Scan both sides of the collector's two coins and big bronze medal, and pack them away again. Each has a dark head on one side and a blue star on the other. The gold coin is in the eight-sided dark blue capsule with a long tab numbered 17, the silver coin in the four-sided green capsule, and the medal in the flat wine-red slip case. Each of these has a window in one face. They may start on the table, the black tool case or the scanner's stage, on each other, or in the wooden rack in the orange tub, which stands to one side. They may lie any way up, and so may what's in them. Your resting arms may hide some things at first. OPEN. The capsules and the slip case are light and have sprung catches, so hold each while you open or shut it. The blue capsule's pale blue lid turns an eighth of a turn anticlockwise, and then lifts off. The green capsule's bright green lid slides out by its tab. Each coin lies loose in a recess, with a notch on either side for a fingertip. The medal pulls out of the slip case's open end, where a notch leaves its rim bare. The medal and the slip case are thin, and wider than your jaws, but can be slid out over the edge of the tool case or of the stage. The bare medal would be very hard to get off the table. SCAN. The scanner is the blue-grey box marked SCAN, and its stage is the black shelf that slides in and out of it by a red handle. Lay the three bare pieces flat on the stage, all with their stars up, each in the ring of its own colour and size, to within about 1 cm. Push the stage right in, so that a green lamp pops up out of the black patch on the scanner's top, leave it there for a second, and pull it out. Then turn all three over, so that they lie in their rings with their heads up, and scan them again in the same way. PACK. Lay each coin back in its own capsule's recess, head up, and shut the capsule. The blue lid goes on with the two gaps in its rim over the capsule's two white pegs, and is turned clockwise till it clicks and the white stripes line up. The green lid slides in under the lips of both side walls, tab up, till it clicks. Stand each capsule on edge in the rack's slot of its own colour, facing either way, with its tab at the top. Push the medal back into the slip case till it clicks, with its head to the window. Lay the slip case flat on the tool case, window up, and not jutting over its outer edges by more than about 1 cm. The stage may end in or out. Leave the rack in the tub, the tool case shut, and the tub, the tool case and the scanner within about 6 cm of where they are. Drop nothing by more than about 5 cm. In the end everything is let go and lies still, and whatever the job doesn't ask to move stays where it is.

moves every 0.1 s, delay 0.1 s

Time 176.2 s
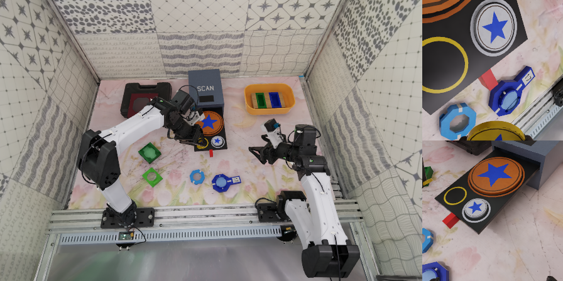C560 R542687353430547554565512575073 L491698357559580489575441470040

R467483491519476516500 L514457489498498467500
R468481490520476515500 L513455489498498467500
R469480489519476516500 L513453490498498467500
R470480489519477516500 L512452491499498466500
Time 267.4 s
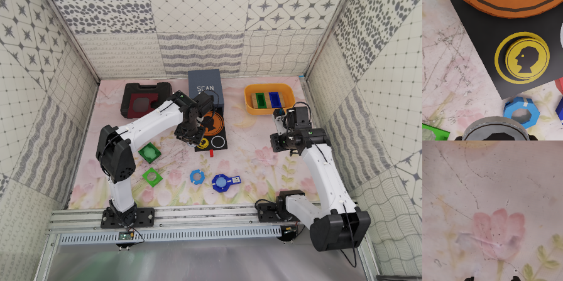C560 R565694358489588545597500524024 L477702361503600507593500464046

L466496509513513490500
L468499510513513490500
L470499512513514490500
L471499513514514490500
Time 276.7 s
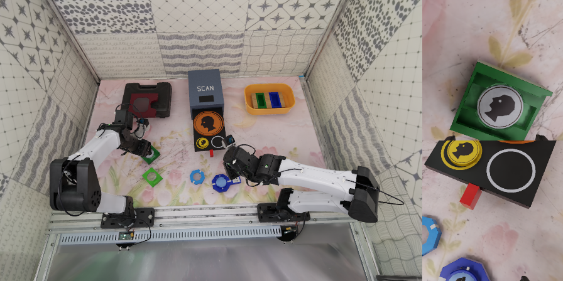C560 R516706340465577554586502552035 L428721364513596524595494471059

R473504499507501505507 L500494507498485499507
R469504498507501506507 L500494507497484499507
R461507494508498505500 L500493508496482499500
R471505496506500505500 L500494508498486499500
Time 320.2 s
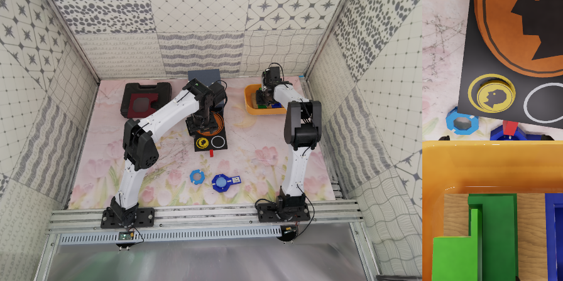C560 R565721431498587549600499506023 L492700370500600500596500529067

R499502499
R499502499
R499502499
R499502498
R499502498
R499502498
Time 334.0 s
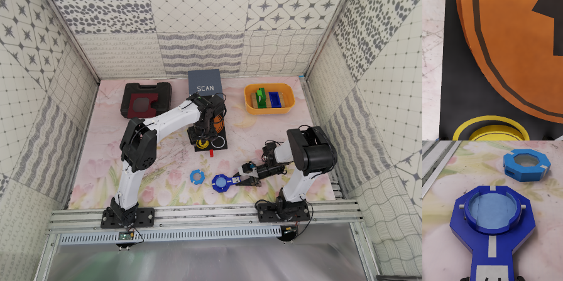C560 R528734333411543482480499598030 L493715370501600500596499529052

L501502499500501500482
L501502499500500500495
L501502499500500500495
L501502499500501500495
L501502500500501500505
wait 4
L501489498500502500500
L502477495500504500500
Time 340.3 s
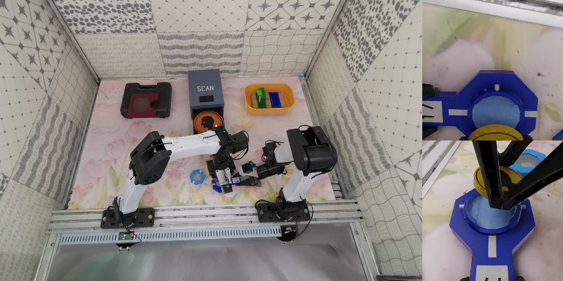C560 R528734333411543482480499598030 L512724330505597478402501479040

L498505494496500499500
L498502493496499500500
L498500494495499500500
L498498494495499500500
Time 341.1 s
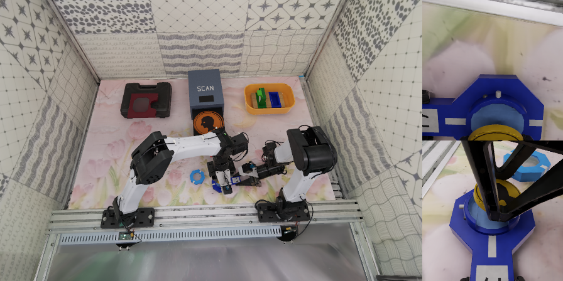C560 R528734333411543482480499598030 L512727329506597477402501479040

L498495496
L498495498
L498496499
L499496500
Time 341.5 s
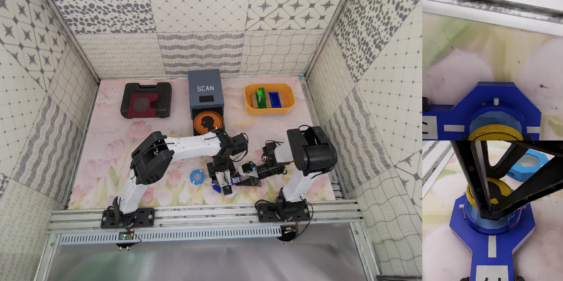C560 R528734333411543482480499598030 L512726328506596474402500479040

L499497501
L500497501
L501497501
L501497501
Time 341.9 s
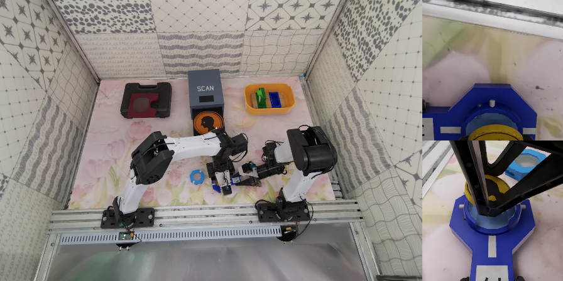C560 R528734333411543482480499598030 L511726328505596473402499479040

L501497501
L502497501
L502497501
L502497502
L501497502
L501498501
L501498501
L501498501
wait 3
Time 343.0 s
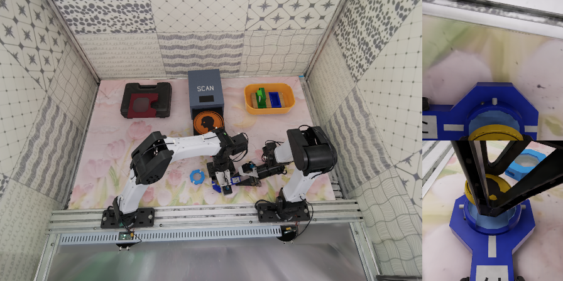C560 R528734333411543482480499598030 L512726328506596474402500479040

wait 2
L500504499500501500500
L500508499
L500512499500502500500
L500516499
L500516498
L498515498
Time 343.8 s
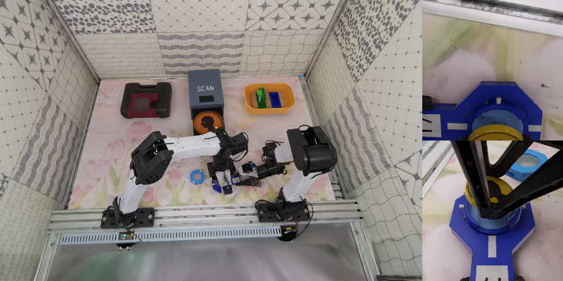C560 R528734333411543482480499598030 L512726328507596474402501479040

L498511503
L497509507500500501500
L497508509
L498508508
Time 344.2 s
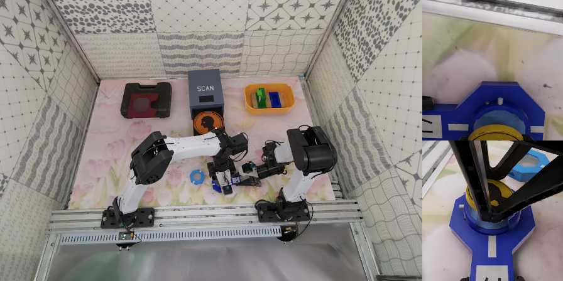C560 R528734333411543482480499598030 L512726329507596475402502479040

L498507508
L498508508
L497510505
L496511503
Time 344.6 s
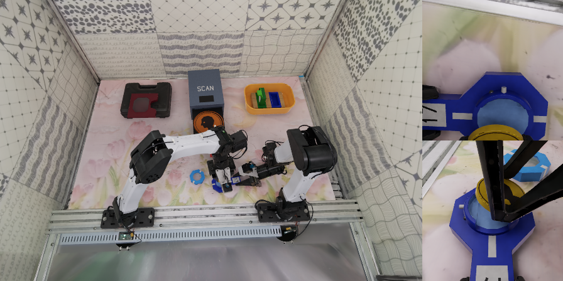C560 R528734333411543482480499598030 L513725331509597475402504479040

L496514499499501503500
L495516497499502503500
L495518494499502504500
L495518494499502504500
L495517496499501503500
L495516497499501503500
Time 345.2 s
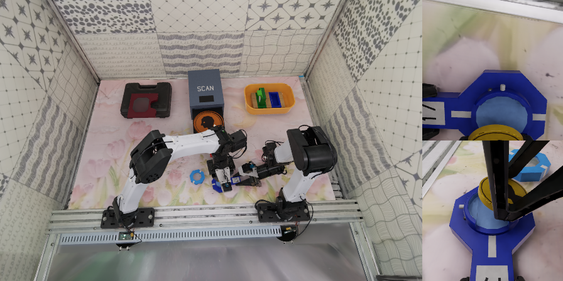C560 R528734333411543482480499598030 L512725331509596475402503479040

L495516497499501503500
L496515498499501503500
L496514498499501503500
L497513498499501503500
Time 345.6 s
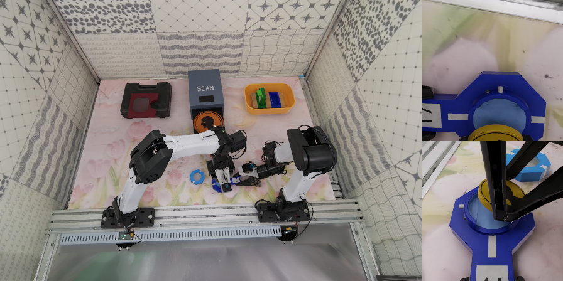C560 R528734333411543482480499598030 L512726331508596475402503479040

L498512498
L498510499
L498506499
L498505499
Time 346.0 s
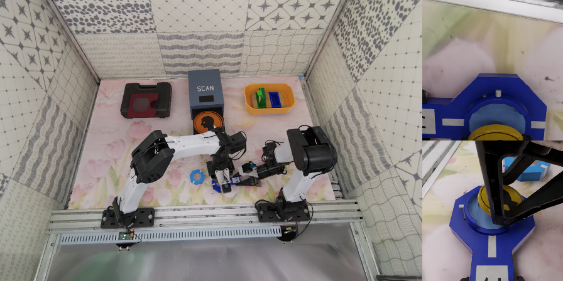C560 R528734333411543482480499598030 L512728331507596475402502479040

L498505499
L498505499
L498505499
L498505499
L498505499500500501514
L498505499500500501511
L499503499500500501507
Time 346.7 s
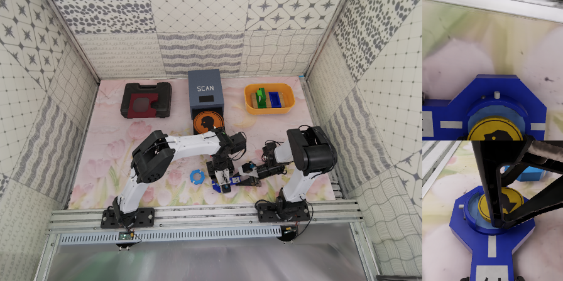C560 R528734333411543482480499598030 L511730330505596474402500480051

L502495501
L502495501
L502495501
L502495501
L502495501
L502495501
L502495501
L502495501
L502495501
L502495501
L502495501
L500480503
L498465504
L496463504500491500500
L495464504500483501500
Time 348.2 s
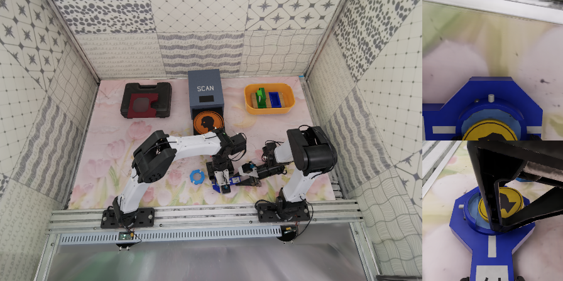C560 R528734333411543482480498598030 L511728330504596473402499480051

L493468502500476501500
L493467502501472500500
L492468503501470500500
L494469504501469499500
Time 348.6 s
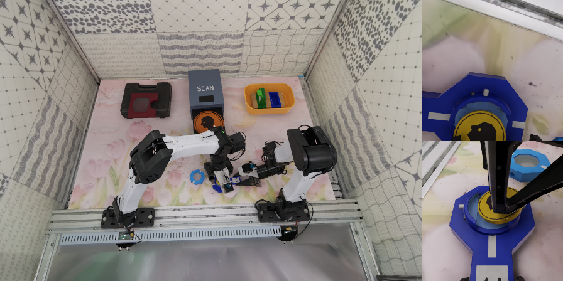C560 R528734333411543482480498598030 L508725329504596473410492458051

L495472506501468499500
L496473506501468499500
L497472506502468498500
L497472506502468498500
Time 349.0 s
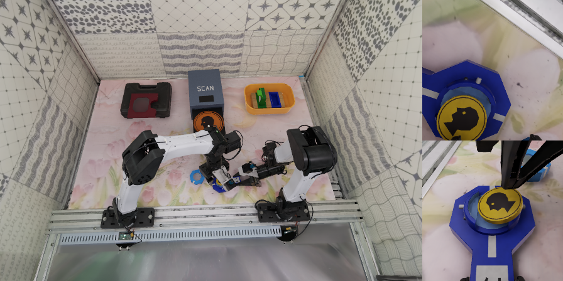C560 R528734333411543482480498598030 L505722328506597475425488435051

L497472507503468498500
L497472508503468498500
L498473508503468498500
L497474508503467498500
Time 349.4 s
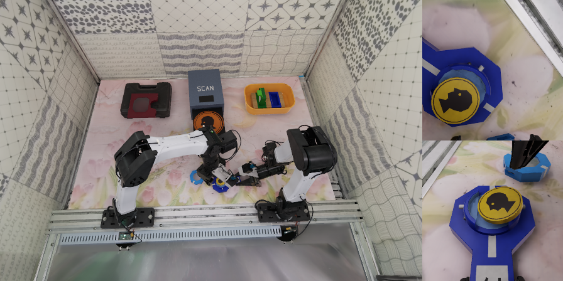C560 R528734333411543482480498598030 L503720328508597477446485417051

L498474507503468498500
L499475507503468498500
L501475506503468498500
L501475506503468498500
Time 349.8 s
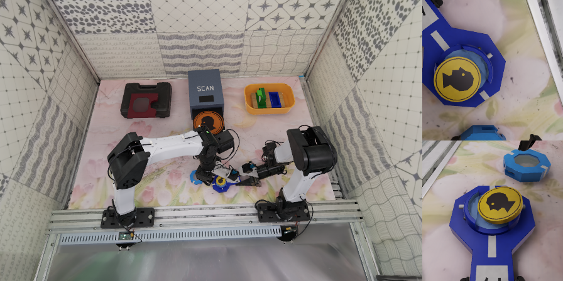C560 R528734333411543482480498598030 L501718328510598480468484407051

L501476505503468498500
L501476506503468497500
L502476505503468497500
L504476505503469497500
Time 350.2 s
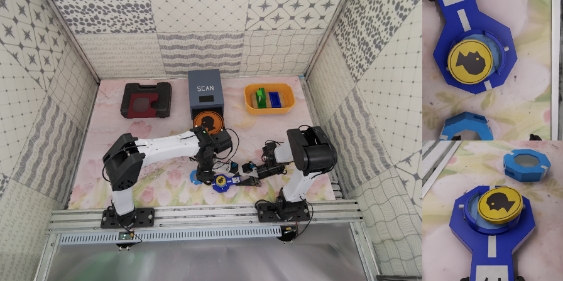C560 R528734333411543482480498598030 L499717329510598483496484401051

L505477505503469497500
L505477505503469498500
L506478505504468498500
L506477504504468498500
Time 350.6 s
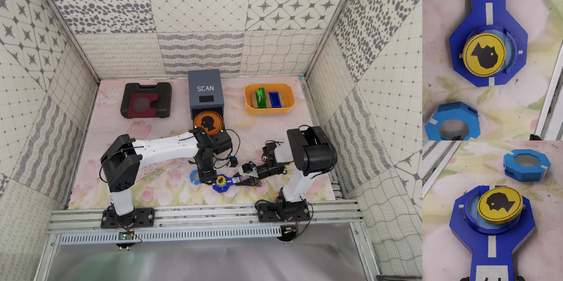C560 R528734333411543482480499598030 L500716329510599487523485404051

L507476505504468497500
L508476506504468497500
L509475507504468497500
L511475506504468497500
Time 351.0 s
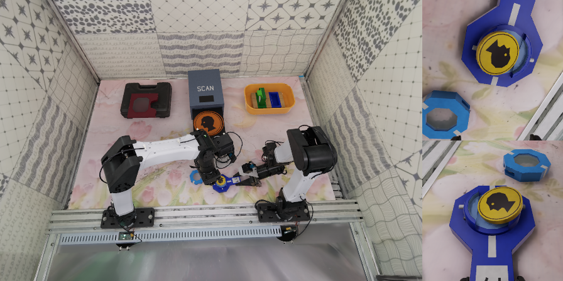C560 R528734333411543482480499598030 L500716328508599490552487416051

L512475506504468497500
L512477506504468497500
L512480506504468498500
L512482506503468499500
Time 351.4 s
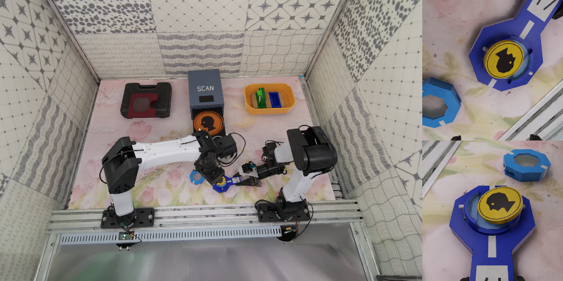C560 R528734333411543482480499598030 L503713328509599494573489433051

L512484506503468500500
L512486506502468500500
L511486506502468501500
L511486506503468501500
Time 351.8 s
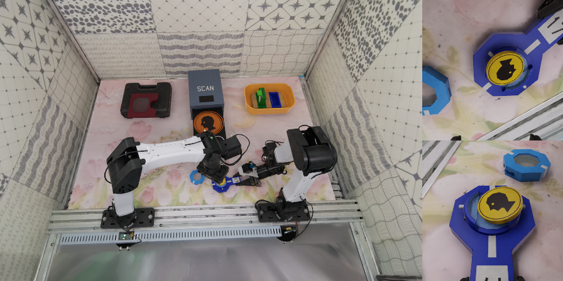C560 R528734333411543482480499598030 L506713328506600495589493455051

L511486506503468501500
L510486505503468501500
L509486505503468501500
L508486505503468501500
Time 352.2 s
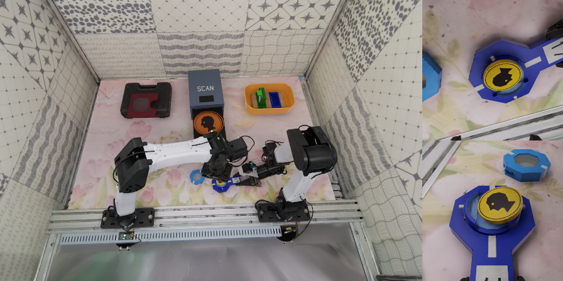C560 R528734333411543482480499598030 L508713328503600497597496478051

L507487505503468501500
L506488505503468501500
L505491506503475501500
L503493506503482500500
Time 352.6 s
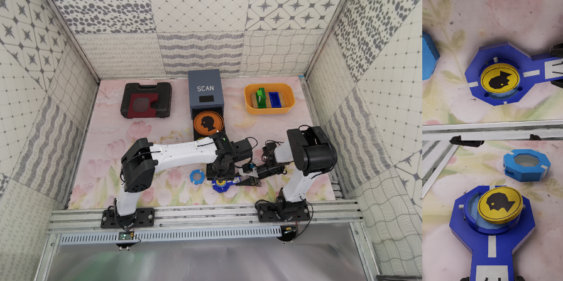C560 R528734333411543482480499598030 L510714328500600497600500504051

L503495506503488499500
L503495505503491498500
L504497505503492498500
L505499505503493498500
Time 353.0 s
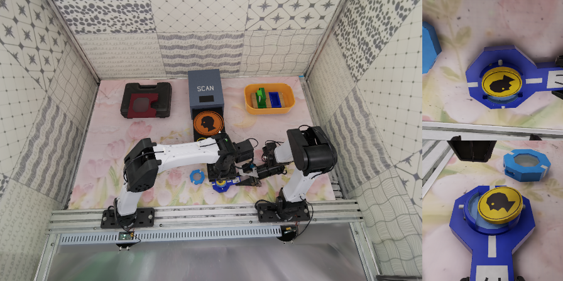C560 R528734333411543482480499598030 L511715328500600497599501513051

L504498505503494498500
L503496505503495498500
L502493505503496498500
L502492505503497498500
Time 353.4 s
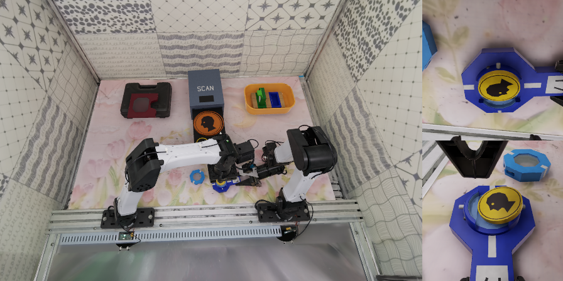C560 R528734333411543482480499598030 L511717328499600497599501516051

L501492505503498498500
L501492505503498498500
L501492505503498498500
L501492504502498498500
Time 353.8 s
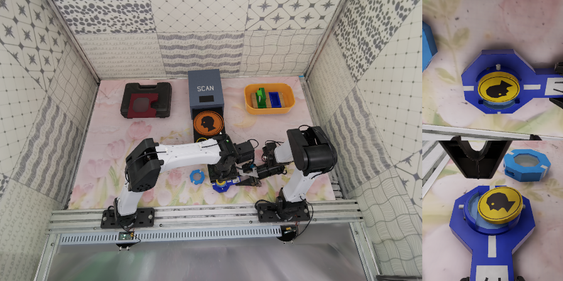C560 R528734333411543482480499598030 L511717328499600498599501517051

L501492503
L502493502
L502493501
L502493501
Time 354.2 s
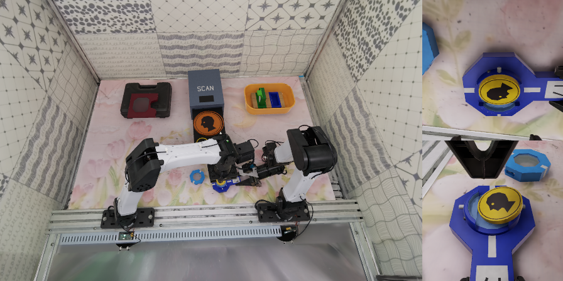C560 R528734333411543482480499598030 L511717329499600499598501518051

L502493501
L502494501
L502496500
hold
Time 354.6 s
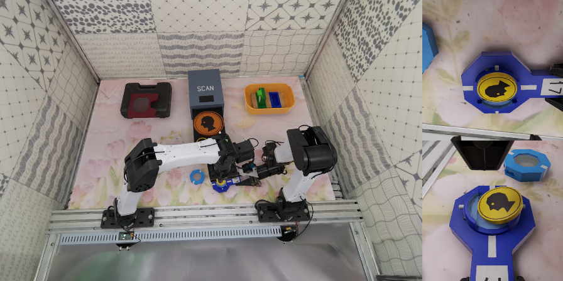C560 R528734333411543482480499598030 L512715329501600500598499518051

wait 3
L499511506500499501500
L498520510500497501500
L498523510
L496529509500498502495
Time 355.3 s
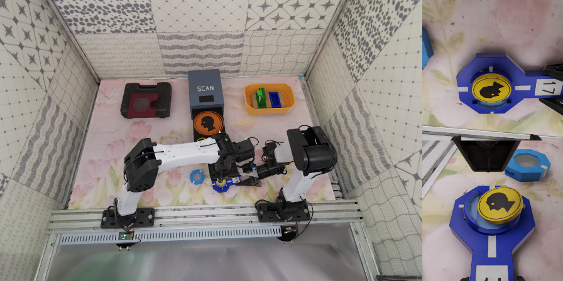C560 R528734333411543482480499598030 L512717331503600500598497519050

L497531506499498502495
L498532504
L498528503499499503500
L497528502499500504500
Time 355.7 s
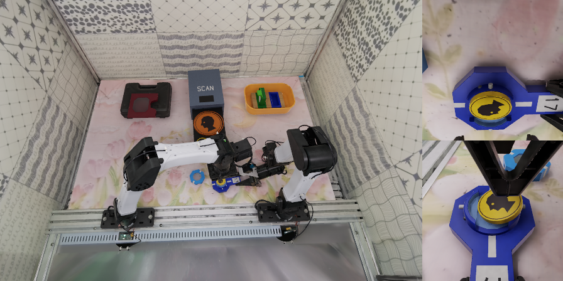C560 R528734333411543482480499598030 L512720332504600501598495521047

L496528500499500504500
L494530500498500505500
L494529500498500505500
L494526500498500505500
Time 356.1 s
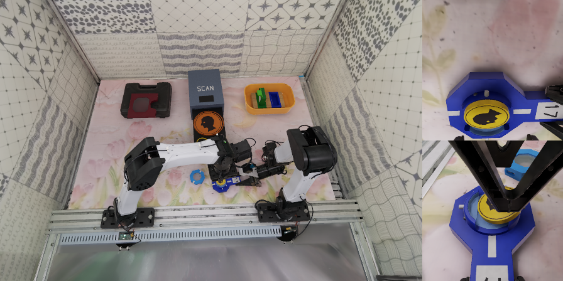C560 R528734333411543482480499598030 L513722332505600501598495521047

L494523500498500505500
L494521496498501505500
L495521494498502505500
L494521494498502505500
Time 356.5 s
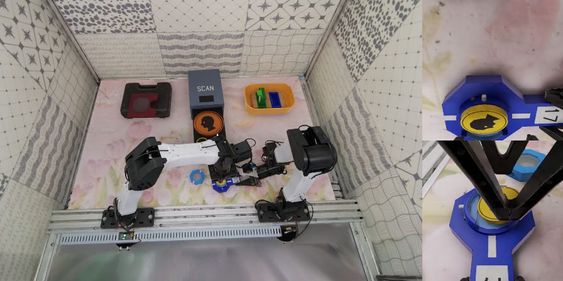C560 R528734333411543482480499598030 L513723333505600502598494521047

L493521495498501506500
L493521496498501506500
L493520496498501506500
L493520496498501506500
L493520496498501505500
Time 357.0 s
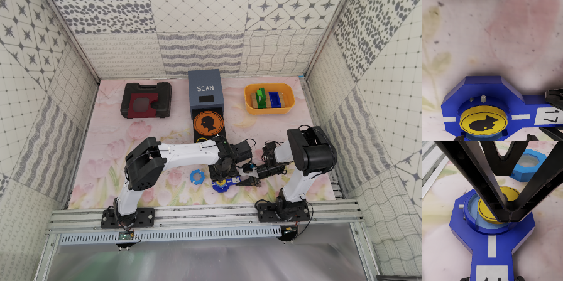C560 R528734333411543482480499598030 L513724332505600501598495521047

L494517496498501505500
L496511497499501503500
L500503499
hold
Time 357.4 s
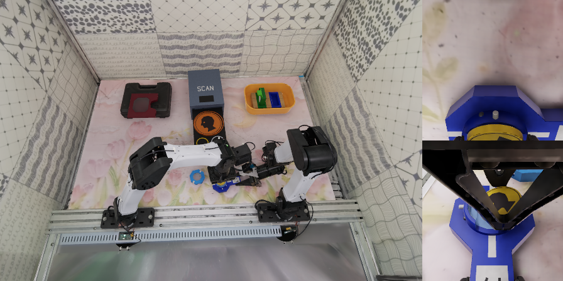C560 R528734333411543482480499598030 L512729332500600500598500520047

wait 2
L500501500
L500503500
L500505500
L500506500
L501505500
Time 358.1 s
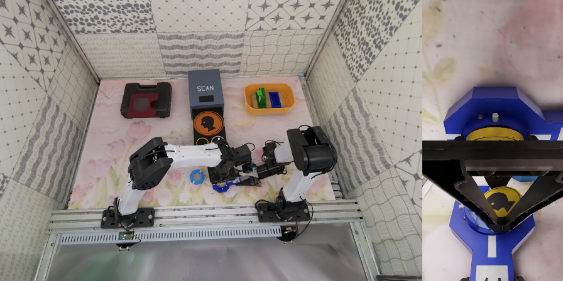C560 R528734333411543482480499598030 L512729331501600500598499520047

L501504500
L500502501
L500502501
L500502501500500500487
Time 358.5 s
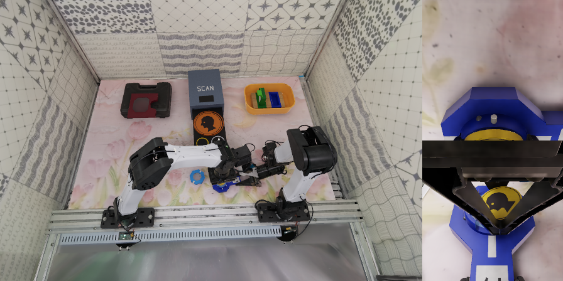C560 R528734333411543482480499598030 L512730331501600500598499520044

L500502501500500500487
L500502501500500500493
L500502501500500500495
L500502500500500501495
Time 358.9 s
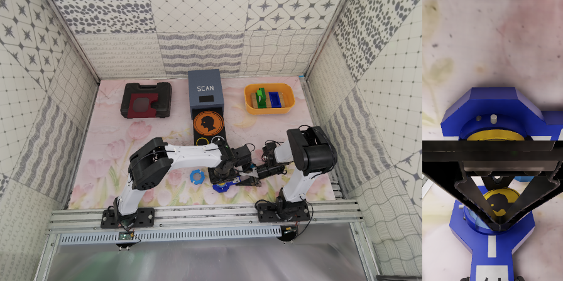C560 R528734333411543482480499598030 L512730331501600500598499520040

L500502500500500501495
L500502500500500500505
L500502501
L500502500
hold
hold
L500502500
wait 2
L500502498
L501502495
L501502494
L501502493
L501502491
L501502490
L501502490
L501502490
